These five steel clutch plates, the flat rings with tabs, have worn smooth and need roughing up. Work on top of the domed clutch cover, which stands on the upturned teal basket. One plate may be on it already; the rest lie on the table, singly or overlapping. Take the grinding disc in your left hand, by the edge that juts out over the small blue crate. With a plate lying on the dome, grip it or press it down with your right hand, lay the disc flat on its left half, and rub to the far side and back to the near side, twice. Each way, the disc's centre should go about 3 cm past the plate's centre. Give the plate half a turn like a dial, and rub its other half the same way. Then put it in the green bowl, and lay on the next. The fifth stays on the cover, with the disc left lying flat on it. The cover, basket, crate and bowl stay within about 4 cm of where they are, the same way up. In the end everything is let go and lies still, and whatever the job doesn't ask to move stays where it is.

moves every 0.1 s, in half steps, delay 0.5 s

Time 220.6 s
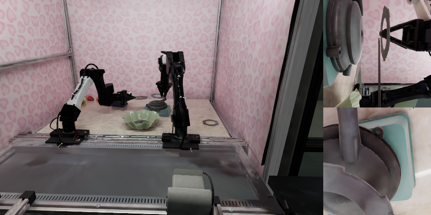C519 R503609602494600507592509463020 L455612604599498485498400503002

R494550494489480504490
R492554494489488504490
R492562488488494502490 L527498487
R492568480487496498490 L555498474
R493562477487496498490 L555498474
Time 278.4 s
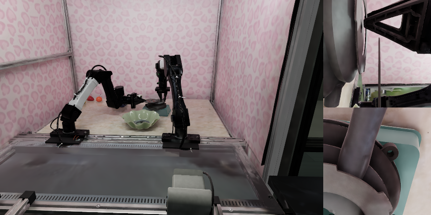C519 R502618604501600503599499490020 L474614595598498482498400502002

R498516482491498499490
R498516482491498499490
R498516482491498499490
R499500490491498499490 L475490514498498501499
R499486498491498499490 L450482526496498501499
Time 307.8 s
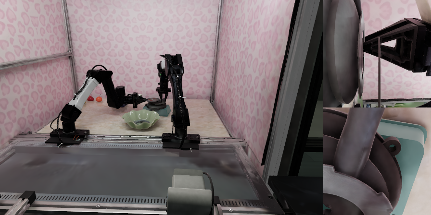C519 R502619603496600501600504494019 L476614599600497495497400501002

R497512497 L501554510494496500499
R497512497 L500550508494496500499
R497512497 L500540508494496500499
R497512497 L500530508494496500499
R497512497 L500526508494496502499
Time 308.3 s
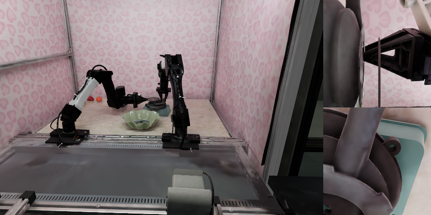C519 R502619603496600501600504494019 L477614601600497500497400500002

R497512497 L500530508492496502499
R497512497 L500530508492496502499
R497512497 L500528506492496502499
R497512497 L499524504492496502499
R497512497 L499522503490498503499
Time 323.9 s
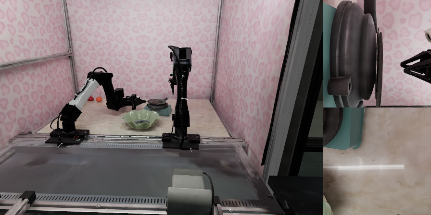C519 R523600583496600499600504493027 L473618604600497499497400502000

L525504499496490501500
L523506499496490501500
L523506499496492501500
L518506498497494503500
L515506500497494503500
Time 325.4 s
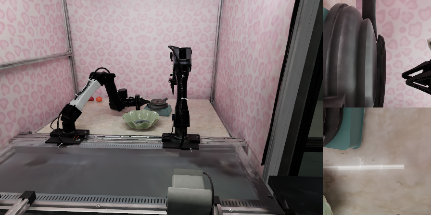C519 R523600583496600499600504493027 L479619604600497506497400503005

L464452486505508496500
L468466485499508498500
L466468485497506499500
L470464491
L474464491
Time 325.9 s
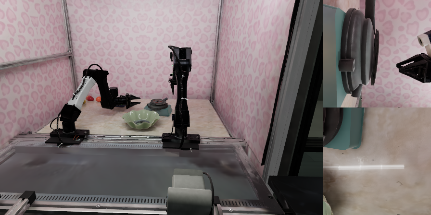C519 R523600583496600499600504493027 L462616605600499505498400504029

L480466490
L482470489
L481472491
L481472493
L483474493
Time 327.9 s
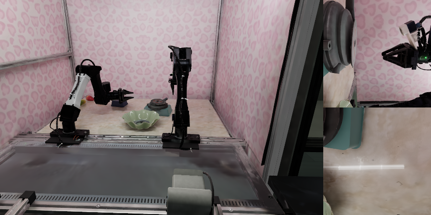C519 R523600583496600499600504493027 L452607604600497502497400503029

hold
hold
hold
hold
hold
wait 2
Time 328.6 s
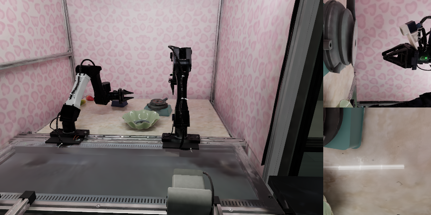C519 R523600583496600499600504493027 L452607604600497502497400504029

done
